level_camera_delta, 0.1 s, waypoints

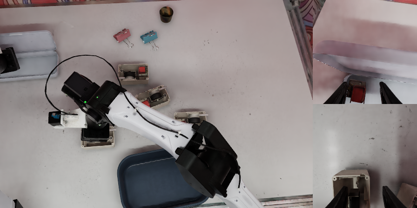R -164 826 258, -34 94 -2, -7 -1 100, 53. L -453 841 491, -17 75 64, 97 0 25, 48. Camera 878, 2 93 38, 100 -2 0

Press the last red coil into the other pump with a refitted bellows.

R504509496499498499501 L503507495498501499501
